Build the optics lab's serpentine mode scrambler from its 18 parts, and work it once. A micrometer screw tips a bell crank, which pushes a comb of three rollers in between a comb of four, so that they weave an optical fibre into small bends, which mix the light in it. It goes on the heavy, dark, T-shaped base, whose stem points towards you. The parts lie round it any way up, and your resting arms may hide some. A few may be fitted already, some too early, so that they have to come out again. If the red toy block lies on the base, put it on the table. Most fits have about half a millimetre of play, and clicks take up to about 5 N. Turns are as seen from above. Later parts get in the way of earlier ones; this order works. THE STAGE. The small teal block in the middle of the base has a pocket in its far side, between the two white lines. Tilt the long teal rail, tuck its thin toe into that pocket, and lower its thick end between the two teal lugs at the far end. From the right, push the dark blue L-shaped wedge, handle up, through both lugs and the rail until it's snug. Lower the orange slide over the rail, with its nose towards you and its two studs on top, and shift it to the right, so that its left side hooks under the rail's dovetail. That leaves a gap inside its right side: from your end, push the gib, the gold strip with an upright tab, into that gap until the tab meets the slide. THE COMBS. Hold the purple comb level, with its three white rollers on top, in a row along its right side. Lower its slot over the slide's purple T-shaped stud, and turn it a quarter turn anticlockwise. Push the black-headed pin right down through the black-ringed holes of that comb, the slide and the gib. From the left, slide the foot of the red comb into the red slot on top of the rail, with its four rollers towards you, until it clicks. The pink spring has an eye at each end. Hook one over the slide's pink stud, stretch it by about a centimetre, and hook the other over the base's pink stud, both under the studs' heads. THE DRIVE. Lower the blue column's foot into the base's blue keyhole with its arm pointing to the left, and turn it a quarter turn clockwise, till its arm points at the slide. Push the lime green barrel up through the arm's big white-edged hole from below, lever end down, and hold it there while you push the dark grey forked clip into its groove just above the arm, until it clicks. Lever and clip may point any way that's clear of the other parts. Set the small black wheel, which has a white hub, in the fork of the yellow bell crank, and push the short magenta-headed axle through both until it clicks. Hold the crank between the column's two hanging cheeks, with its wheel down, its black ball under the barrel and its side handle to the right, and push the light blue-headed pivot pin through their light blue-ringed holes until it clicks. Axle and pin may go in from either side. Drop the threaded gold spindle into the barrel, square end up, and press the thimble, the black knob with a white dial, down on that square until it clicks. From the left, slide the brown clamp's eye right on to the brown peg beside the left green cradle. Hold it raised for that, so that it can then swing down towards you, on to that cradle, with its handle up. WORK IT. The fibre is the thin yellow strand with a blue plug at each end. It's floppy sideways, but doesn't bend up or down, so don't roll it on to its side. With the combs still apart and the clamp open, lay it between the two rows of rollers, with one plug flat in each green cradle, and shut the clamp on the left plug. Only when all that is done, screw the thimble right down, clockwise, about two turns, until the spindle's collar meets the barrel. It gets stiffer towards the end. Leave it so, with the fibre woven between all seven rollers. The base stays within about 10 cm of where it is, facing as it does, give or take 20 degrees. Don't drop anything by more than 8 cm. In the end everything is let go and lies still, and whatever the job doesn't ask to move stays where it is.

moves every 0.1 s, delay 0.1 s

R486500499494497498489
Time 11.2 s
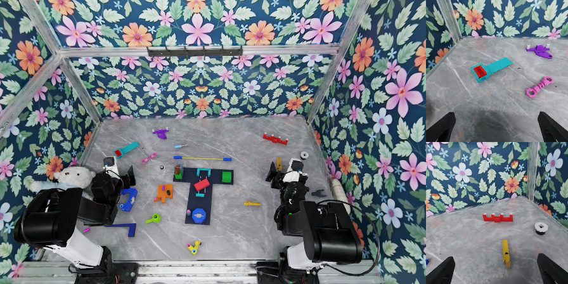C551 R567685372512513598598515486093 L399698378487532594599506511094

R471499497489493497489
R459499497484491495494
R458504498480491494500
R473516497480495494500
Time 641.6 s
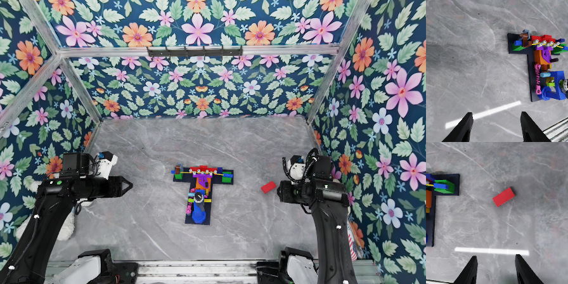C551 R557675338481587546598521500043 L420675345539580545592464485054

hold
hold
hold
hold
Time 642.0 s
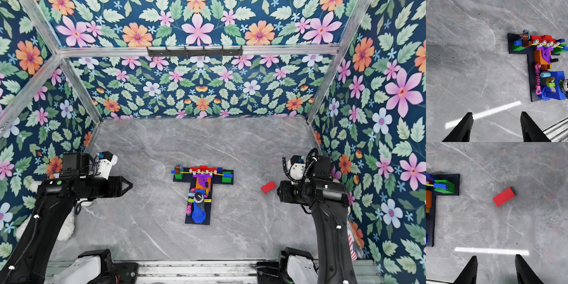C551 R557675338481587546598521500043 L420675345539580545592464485054

hold
hold
hold
hold
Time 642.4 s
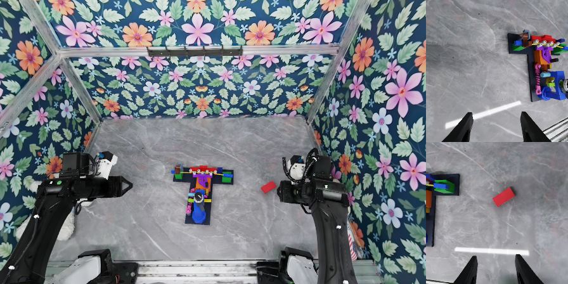C551 R557675338481587546598521500043 L420675345539580545592464485054

done
